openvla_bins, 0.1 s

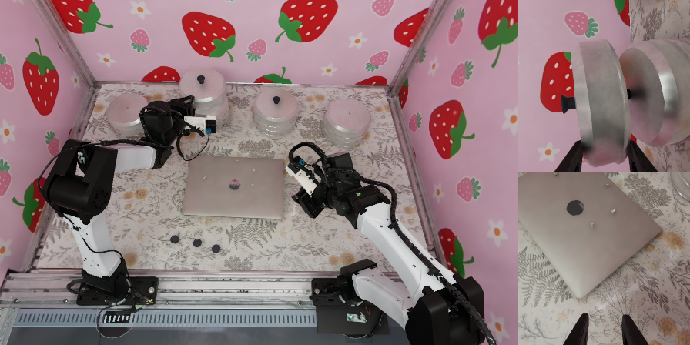R 111 60 854, -47 3 88, 69 -61 39, 30. L -210 -211 975, 30 -68 68, -10 68 73, 41. Camera 891, 2 -50 -87

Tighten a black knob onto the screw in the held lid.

128 128 128 128 128 128 82 128 128 128 128 128 128 82
